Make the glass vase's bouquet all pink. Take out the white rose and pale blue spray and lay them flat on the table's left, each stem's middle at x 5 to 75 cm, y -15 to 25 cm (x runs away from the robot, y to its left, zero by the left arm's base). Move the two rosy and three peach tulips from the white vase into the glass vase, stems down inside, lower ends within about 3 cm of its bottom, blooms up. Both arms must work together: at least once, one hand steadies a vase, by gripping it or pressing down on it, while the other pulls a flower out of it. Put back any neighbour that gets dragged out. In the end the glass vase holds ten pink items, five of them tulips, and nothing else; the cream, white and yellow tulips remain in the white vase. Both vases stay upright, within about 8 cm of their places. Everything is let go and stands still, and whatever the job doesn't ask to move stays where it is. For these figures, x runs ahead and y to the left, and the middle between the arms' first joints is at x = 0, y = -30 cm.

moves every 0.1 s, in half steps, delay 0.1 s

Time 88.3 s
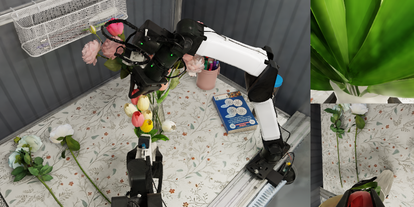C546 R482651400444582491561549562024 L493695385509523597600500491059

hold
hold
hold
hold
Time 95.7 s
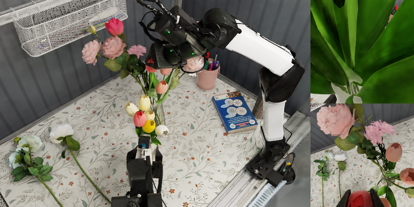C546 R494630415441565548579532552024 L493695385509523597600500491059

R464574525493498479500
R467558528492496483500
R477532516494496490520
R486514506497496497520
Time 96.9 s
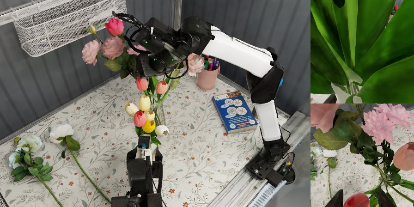C546 R487644420450574545582523552044 L493695385509523597600500491059

hold
hold
R510486493503500503500 L500502500498500499514
R521470483509502507500 L500506500498500499510
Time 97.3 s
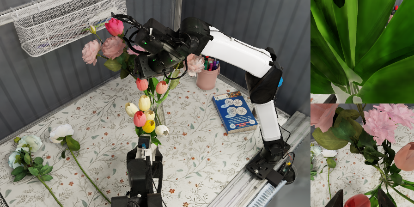C546 R487644420451574545582523552044 L493695385509523597600500491061

R542460454517488507500 L500506477492502498522
R564448428523476508500 L499500458493504496515
R583454405531454507506 L500484432493504494509
R586466401536436506506 L497468420495504495500
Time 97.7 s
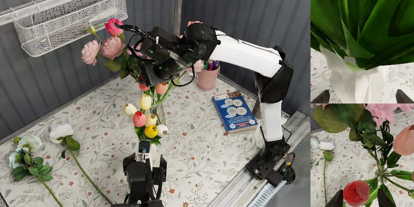C546 R493645412450574545578517560045 L493700379510533594599499490085

R574502413537428510514 L495438420497502495495
R555526422533424515511 L491422421495500495495
R531544432525426528517 L491404435483498493492
R514546433516426538512 L491388450473496492492
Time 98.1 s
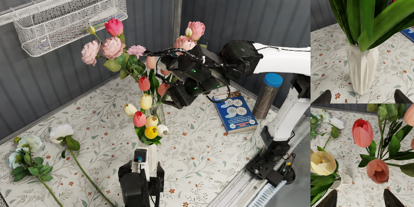C546 R509651399437570535552504586063 L491688366509531595600499491080

R501546438513430551518 L489364464463494492492
R492540440508434562512 L487362465455490492492
R482536445508442569515 L487360473455490492492
R474528451507448571509 L488360482460490495492
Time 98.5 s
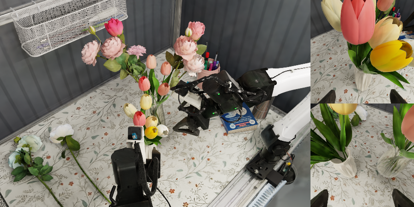C546 R516670391421560515520503598085 L489661363507542590600496494068

R465516455507454571505 L492388492474492495492
R461508460506460568500 L496408499488494497494
R451504466504468559500 L500452494495496496500
R444508470503476551500 L501466496
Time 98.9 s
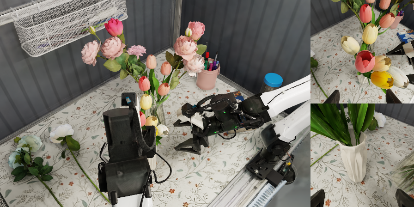C546 R514686387410544499500501600092 L487644363505556583600495498059

R446506477501484535500 L500476500507498498500
R452502485499490527500 L498472506511498499500
R467476491499494525500 L499466510513498499500
R481464495498496522500 L499464510515498500500
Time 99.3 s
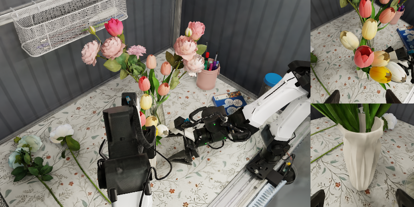C546 R507696385408539493493499600092 L487644362505559580600494498058

R489456495498498522500 L499464510515498500500
R493462494497498518500 L499470510513498499500
R497468495498498514500 L500476508511498499500
R499474496499498512500 L499484504506498500500
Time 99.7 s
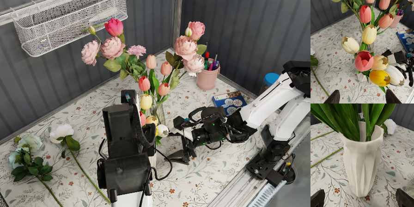C546 R505694384406534493492499600092 L487642363505556583600494498058

R499478496497498510500 L499492502
R501484496498498508500 L500496500
R503492497
R505498497
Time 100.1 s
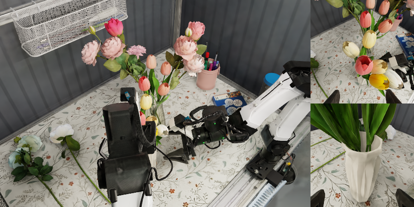C546 R505691384405530492492499600092 L487640363504554584600494499058

R504502499
hold
R502504501
R500506500
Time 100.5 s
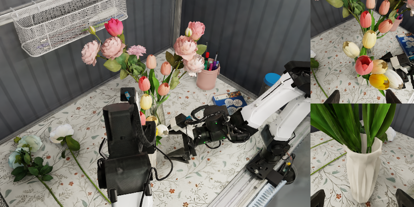C546 R505691384405529492491499600092 L487640363504554584600494499058

R500504500
R500504500
hold
hold
hold
R500504500
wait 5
R481500501499500502500
R461496499500500506500
R438498497500500506495
R424490496499500510495
R426484496499500510492
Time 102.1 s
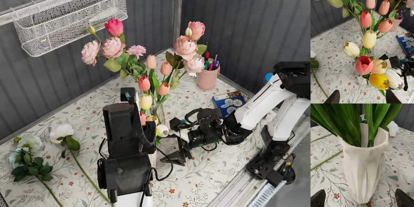C546 R501695384406533492491500600089 L487640363504554584600494499058

R437490497500500508492
R457490498500500508492
R471490498500500506492
R484484500500500506492
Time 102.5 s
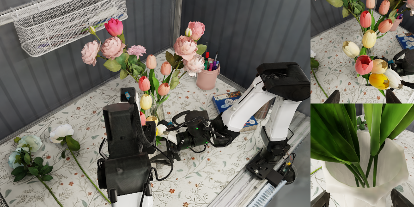C546 R493698383406533492491500600077 L487640363504554584600494499058

R485480500500500508492
R485480500500500508492
R485480500500500508492
R486482498500500508494
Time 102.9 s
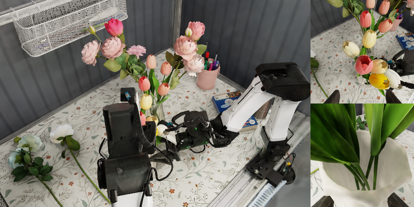C546 R493698383406533492491500600065 L487640363504554584600494499058

R488482499500500508500
R490484499500500506500
R492486500
R494490500
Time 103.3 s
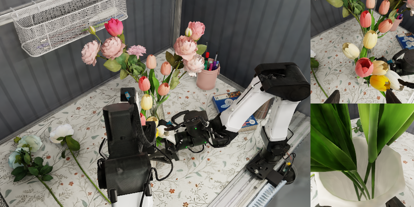C546 R491696383405531492491500600061 L487640363504554584600494499058

R498496499499500502495
R500502500500500500495
R502504501501500498494
R502504501501500498495
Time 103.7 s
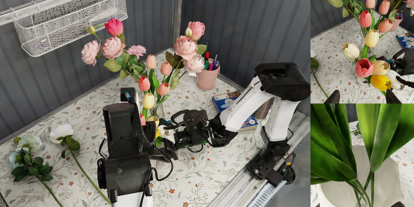C546 R491695383405529492491500600060 L487640363504554584600494499058

R502504501501500498495
R502504501501500498506
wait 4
L502496509510498488500
L505492520517496478500
L505500528519492468500
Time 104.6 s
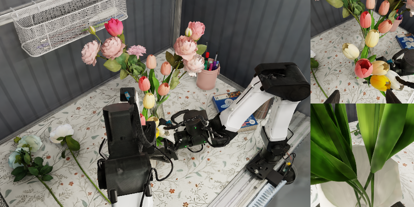C546 R491695383405529492491500600060 L487640363505553585600492499058

L502512532518488464500
L497520534515488467500
L494520536514488471500
L495516542512490480500
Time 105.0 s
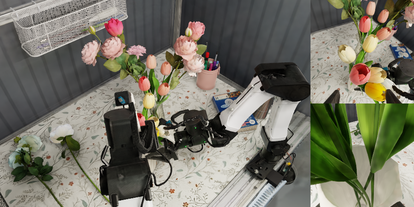C546 R491695383405529492491500600060 L488643367508547588597478503058

L493514546510492488500
L496516551506494493500
L498524551
L501530542499498498500
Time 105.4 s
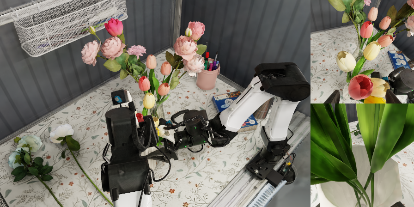C546 R491695383405529492491500600060 L488644372508543590596472505058

L499534533497500497500
L498526522499500498489
L498522514499498498489
L497518510499498498481
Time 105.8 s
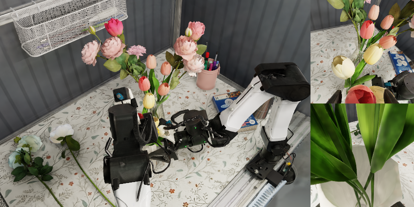C546 R491695383405529492491500600060 L488647376508544590596471505051

L498518508499498498486
L498516508498500499460
L498512508498500499464
L496512507498498499474
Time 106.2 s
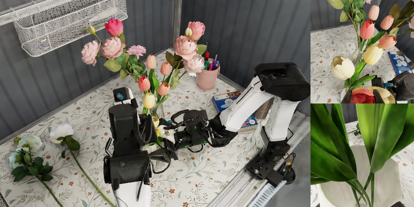C546 R491695383405529492491500600060 L489647376508543590595471505026

L496512507498498499474
L496512507498498499474
L498512508
L498512508
L498514508
L498512506
L499512504
L499512502
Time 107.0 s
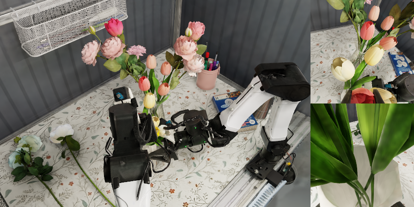C546 R491695383405529492491500600060 L488647377508543590595471506026

L499510502
L500510500
L498510499
L499510498
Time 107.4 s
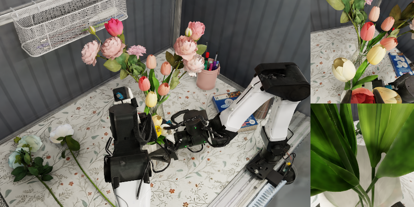C546 R491695383405529492491500600060 L488647377508543590595471506026

L501510498
L501510498
L499510498
L501508498
L501508498
L501508498
L501508498
L501508498
L501508498
L501508498
L501508498
L501508498
L501498490495504495490
L501488482494506492490
L499462473497508489490
L499436466501508488490
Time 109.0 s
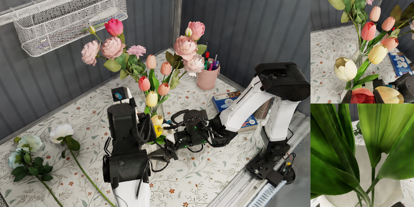C546 R491695383405529492491500600060 L488647377509544590595469506026

L494406461508508488490
L489378457517506490490
L489364451523506492490
L493362450525506492490
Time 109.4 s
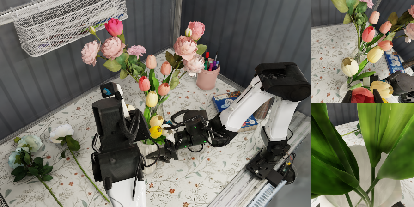C546 R491695383405530491491499600060 L484638372512545589593463506025

L496360449526506495490
L496356447526506495490
L496356447527506493490
L499356446527504493490
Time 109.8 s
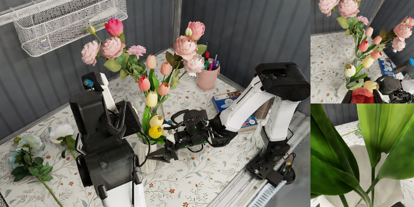C546 R491695383405530491491499600060 L480622365512539591590458506025

L501358444527504491490
L505358443527504491490
L505342445535504493490
L504324449542504497490
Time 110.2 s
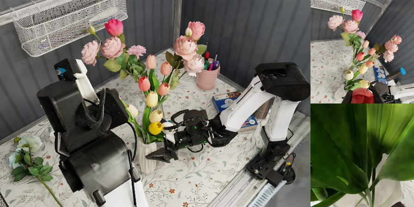C546 R491695383405530491491500600060 L474604358509531594587451508024

L493314467551504516490
L491304487558508531490
L485348533553514554490
L478384571548518574490
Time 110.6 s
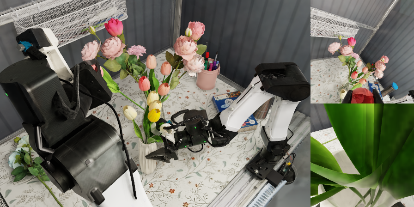C546 R491695383405530491491500600060 L468582356505513599588452502024

L486442594535520570490
L496472603528520564490
L511480574522516548490
L519476545521514535490
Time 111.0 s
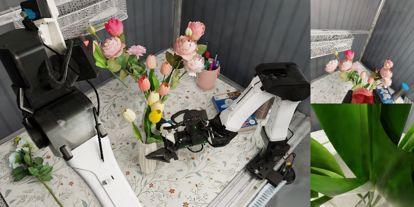C546 R491695383405530491491500600060 L463582373516510598594469488024

L516458511523506529490
L516448494524504525490
L514442487525502523490
L514442485523502521490
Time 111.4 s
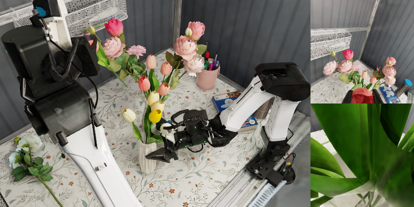C546 R491695383405530491491500600060 L464585379520510597595473484024

L514444485521502520490
L514446485521502520490
L514448485520502518490
L514456487517502515490
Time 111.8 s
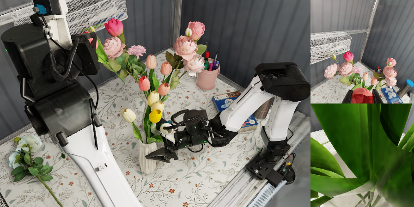C546 R491695383405530491491500600060 L464583378519508598596477483024

L511468489512502510490
L511478491509500507490
L508490494
L505496495
